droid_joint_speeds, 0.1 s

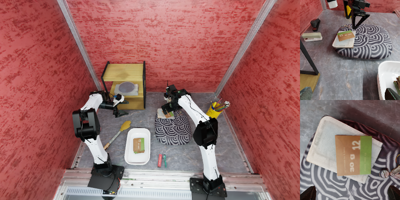R joints 30 129 126 -72 0 -1, 428 -57 140, 22 12 -97, 52 -86 1, 86. L joints 17 108 86 -76 69 99, 362 249 205, 22 -91 -36, -97 -23 -1, 87. Camera -118 13 883, 64 10 -76, 14 -99 -1

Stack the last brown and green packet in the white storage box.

[-0.04, 0.07, 0.10, -0.04, -0.02, -0.08, 0.00, 0.00, 0.00, 0.00, 0.00, 0.00, 0.00, 0.00]
